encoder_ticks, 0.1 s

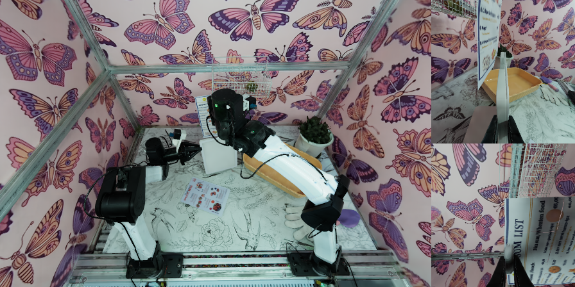R joints 52 119 133 -22 41 90, 445 68 450, 98 17 -11, -10 -10 -99, 8. L joints 0 109 52 58 76 -13, 406 143 215, 25 -97 2, -95 -24 20, 13. Camera -49 69 799, 63 0 -77, -1 -100 -1
2636,3401,3557,1797,2519,3077,8,2050,3291,2643,2708,2916,1906,13

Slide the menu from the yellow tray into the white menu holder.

2640,3383,3526,1822,2523,3084,0,2059,3333,2717,2504,2955,2006,0
